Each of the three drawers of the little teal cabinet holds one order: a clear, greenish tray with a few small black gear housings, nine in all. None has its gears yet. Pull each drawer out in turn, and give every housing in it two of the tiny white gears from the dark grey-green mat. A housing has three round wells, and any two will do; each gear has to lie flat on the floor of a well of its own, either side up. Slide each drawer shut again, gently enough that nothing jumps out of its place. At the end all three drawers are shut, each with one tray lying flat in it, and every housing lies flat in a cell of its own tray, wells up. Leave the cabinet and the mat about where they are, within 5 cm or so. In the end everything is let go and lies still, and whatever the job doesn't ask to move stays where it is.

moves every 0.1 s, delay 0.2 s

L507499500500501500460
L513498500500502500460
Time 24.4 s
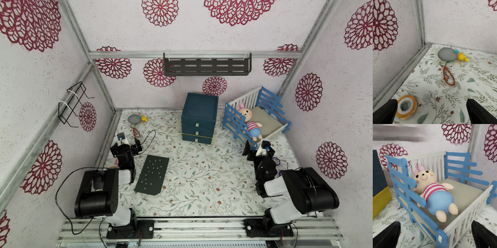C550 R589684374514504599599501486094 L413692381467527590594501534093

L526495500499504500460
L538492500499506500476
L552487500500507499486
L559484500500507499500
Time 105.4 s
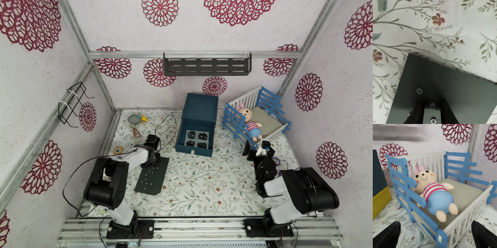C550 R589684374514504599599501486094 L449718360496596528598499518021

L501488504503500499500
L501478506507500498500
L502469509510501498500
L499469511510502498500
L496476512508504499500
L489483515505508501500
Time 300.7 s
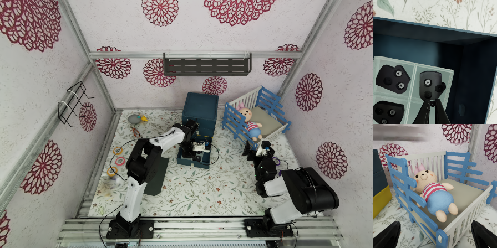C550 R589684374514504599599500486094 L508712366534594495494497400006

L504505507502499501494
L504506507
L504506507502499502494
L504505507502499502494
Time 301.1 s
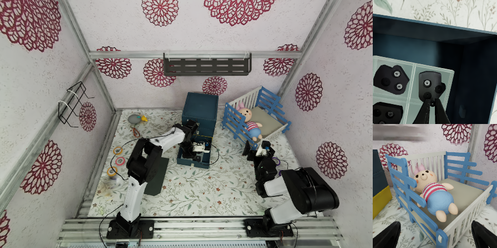C550 R589684374514504599599500486094 L508713366534594494494496400006

L504503508503499501494
L504502507503499501494
L504501507503499501494
L503501507503499501494
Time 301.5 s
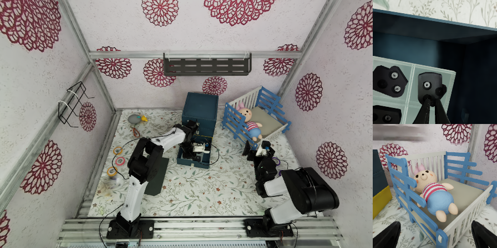C550 R589684374514504599599500486094 L508714366533594493494495400006

L504501507503499501494
L504501507503499501494
L503501506503499501494
L503500504
L502500504
L502499503
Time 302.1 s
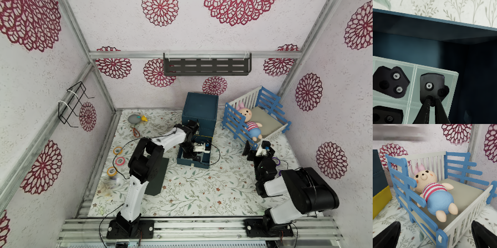C550 R589684374514504599599500486094 L508715367532594495494496400006

L501500502
hold
hold
hold
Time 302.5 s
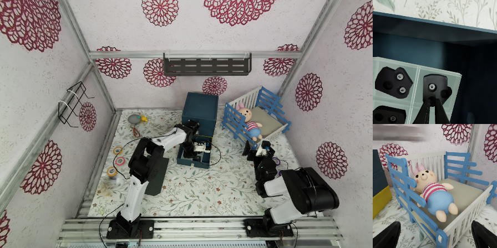C550 R589684374514504599599500486094 L509714368532595496495498400006

hold
L500500499500500500514
L500499499500500500508
L499500499499500500506
L499500499
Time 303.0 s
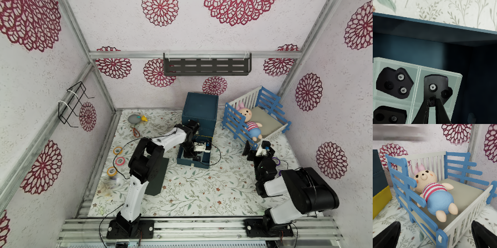C550 R589684374514504599599500486094 L509714368532595497495498400012

L500493500501500499500
L501486501502500498500
L502472503505500496500
L503457505508500493500
L502446502509493490500
L501439498509486487500
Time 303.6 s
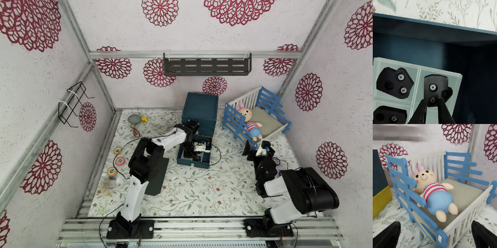C550 R589684374514504599599500486094 L509713369533594498495499400014

L497445489507476485500
L497454484504469483500
L497466481504466482519
L499471483505464482519
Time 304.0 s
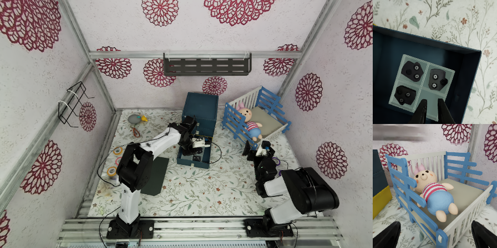C550 R589684374514504599599500486094 L508699366541591510509506401014

L499477484508463482511
L499479487510461482500
L497485487512459482500
L496489489514457481500
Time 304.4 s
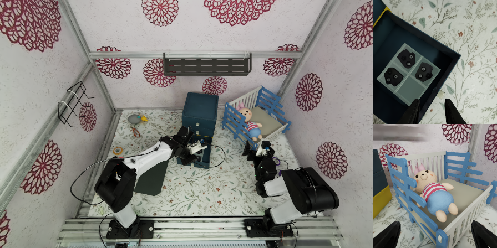C550 R589684374514504599599500486094 L506695356546585525541505409033

L495499492517454480500
L494506495519451480500
L494513503520450480500
L494515510521451480500
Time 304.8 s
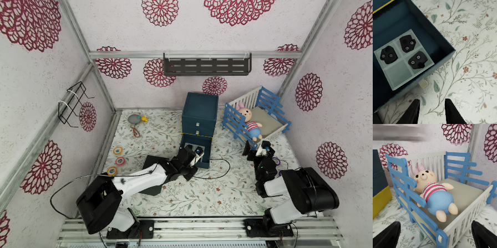C550 R589684374514504599599500486094 L505699345541578548570507429033

L494513519520457481500
L493511520518464484500
L494501522516473486500
L497497521514480488500
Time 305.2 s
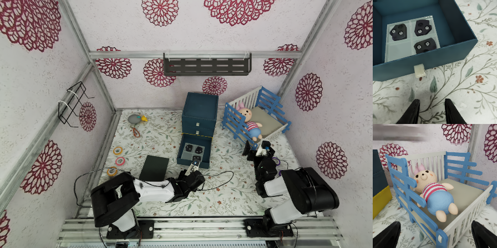C550 R589684374514504599599500486094 L505711342524567570592508461033

L498492525511487491500
L500490529508491493500
L501487527506494495500
L503486524506496496500
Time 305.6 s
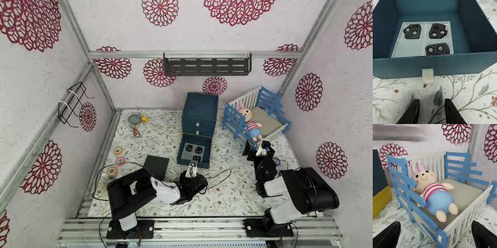C550 R589684374514504599599500486094 L505715346517559579597503477033

L503488515505498497500
L502492509504499499500
L500493507503499499500
L500492506503499499500
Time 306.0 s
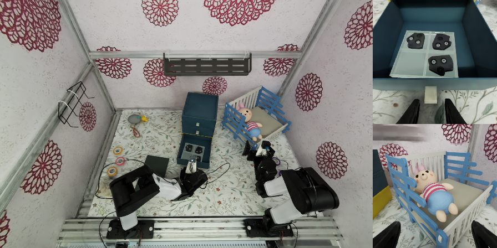C550 R589684374514504599599500486094 L505713351516557581598500481033

L500492506503499499500
L500492506503499499500
L500492506503499499500
L500493504
L500495503
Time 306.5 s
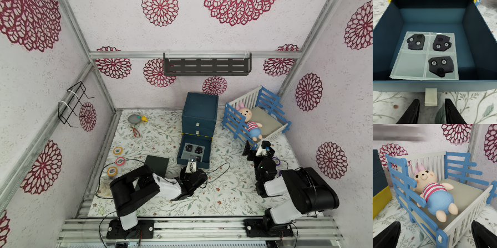C550 R589684374514504599599500486094 L505713352516556581598500481033

L499496502
L499497501
L499497501
L499498500
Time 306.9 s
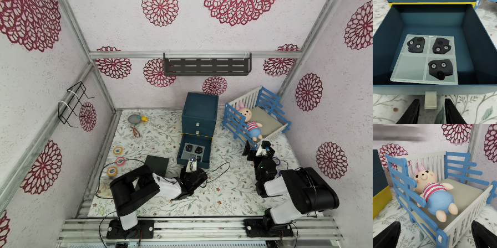C550 R589684374514504599599500486094 L505712353516555582598500481033

hold
hold
L501499503
L502499506501500500500
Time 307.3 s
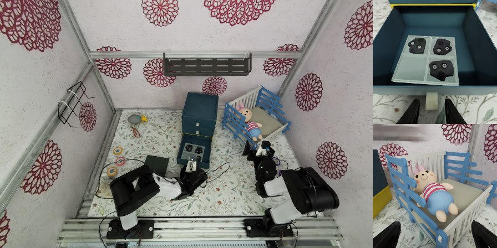C550 R589684374514504599599500486094 L505712353515555582598501482033

L503499512503500499500
L504500516503501499500
L505503522504501500500
L507505526504501500500
L510505531506502499500
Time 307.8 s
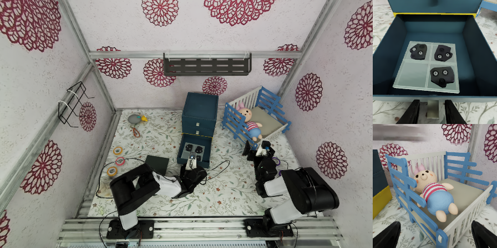C550 R589684374514504599599500486094 L505710357515552584598500483033

L511504534506502499500
L512504538507503499500
L513503540508503498500
L514502541508504498500
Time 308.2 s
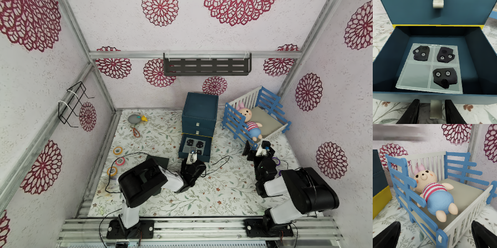C550 R589684374514504599599500486094 L506710369513546588599501484033

L514502540508504498500
L514501538508504498500
L514501535508504498500
L513502531506504498500
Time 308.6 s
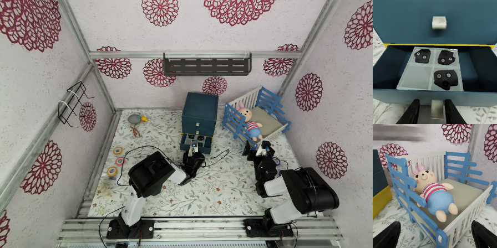C550 R589684374514504599599500486094 L508711381513539591599501485033

L513502528505504498500
L512502524503504498500
L512503521501504499500
L510506516500504499500
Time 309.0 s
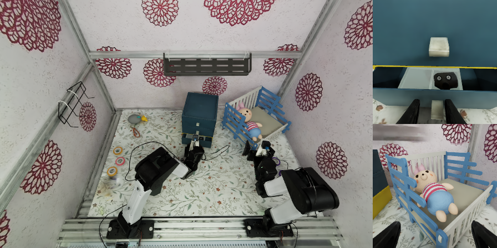C550 R589684374514504599599500486094 L510710392514532594599501485033

L509509513499504500500
L507513509498504501500
L506515506497504501500
L506515503497504501500
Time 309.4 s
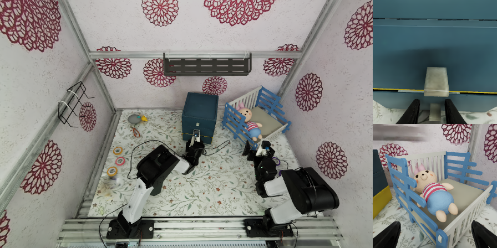C550 R589684374514504599599500486094 L512707397515530594599500485033

L505515502497504501500
L505515502497504501500
L504515502497503501500
L504515502497503501500
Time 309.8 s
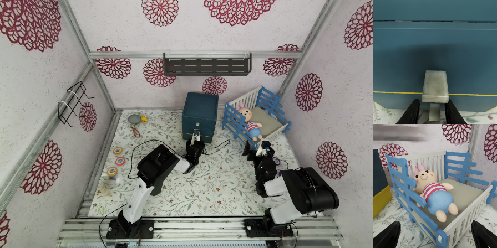C550 R589684374514504599599500486094 L512707398515529594599500484033

L503513501497503501500
L501510500498502501500
L499506500
L499506500
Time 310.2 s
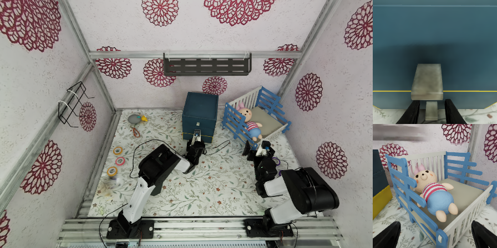C550 R589684374514504599599500486094 L514709398517531594598500482033

L499505500
L499503500
hold
hold
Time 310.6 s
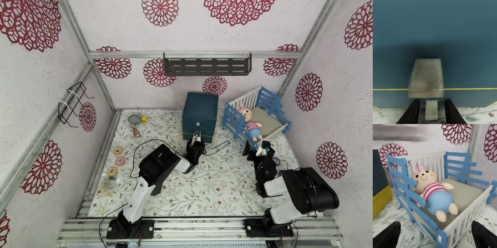C550 R589684374514504599599500486094 L514711398518532593598500481033

hold
L499499495
L499498491
L498498481
L496497471
L496485465500500499516
L500466465502500497516
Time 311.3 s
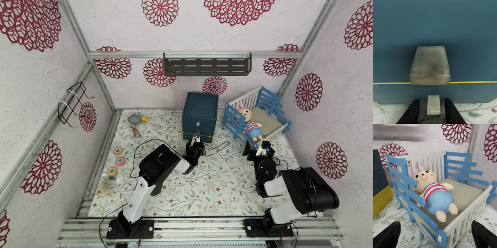C550 R589684374514504599599500486094 L512714397517535592598502481033

L502452466504499494509
L499452465504498495500
L495464466503498497500
L493474468502498498500
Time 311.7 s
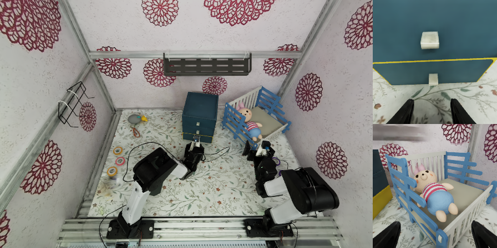C550 R589684374514504599599500486094 L511708387518535592598503479049

L493482475501498499500
L494485480501497498500
L496487486501497498500
L497489489501498498500
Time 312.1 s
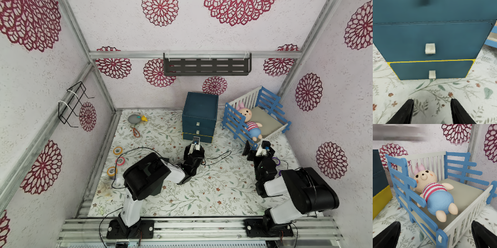C550 R589684374514504599599500486094 L510702379519534592598502479050

L497491491
L497491492
L498490492502499498500
L498489493502499498500
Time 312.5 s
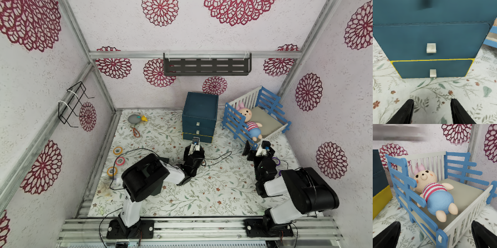C550 R589684374514504599599500486094 L510701378518534592598503480050

L500490494502499498500
L500494497
L500498498
hold
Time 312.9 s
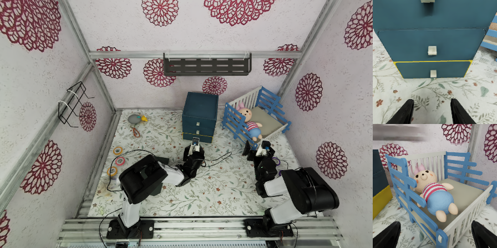C550 R589684374514504599599500486094 L510698377518532593598501481050

hold
hold
hold
hold
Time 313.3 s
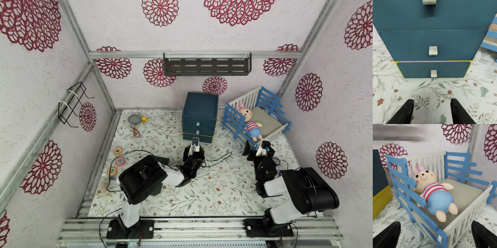C550 R589684374514504599599500486094 L509698376517532593598501481050

hold
hold
hold
hold
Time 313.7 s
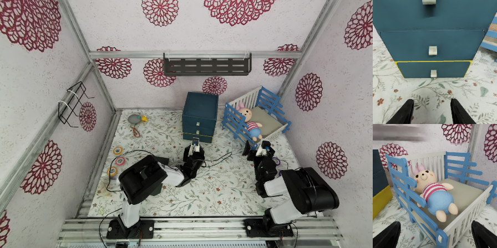C550 R589684374514504599599500486094 L509698376517532593598501481050

hold
hold
hold
hold
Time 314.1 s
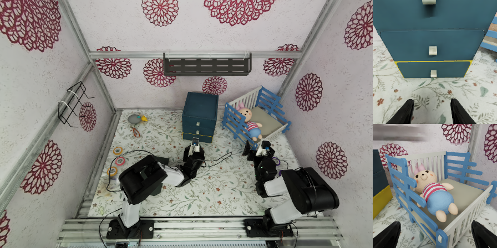C550 R589684374514504599599500486094 L509698376517532593598501481050

hold
hold
hold
hold
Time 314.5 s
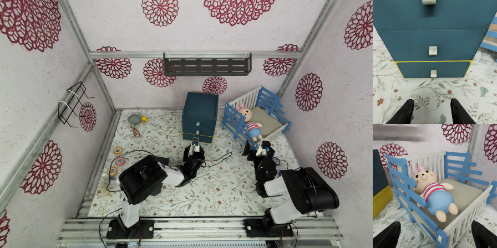C550 R589684374514504599599500486094 L509698376517532593598501481050

done
